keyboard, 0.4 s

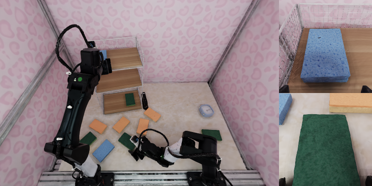R -38 880 301, -69 55 47, 56 -1 83, 92. L -210 432 557, -14 38 91, 99 -1 16, 84. Camera 894, -1 77 64, 100 1 0

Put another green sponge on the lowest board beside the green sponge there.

R> a2 f7 w1 j1 L> a2 f35 s45 k5 e7
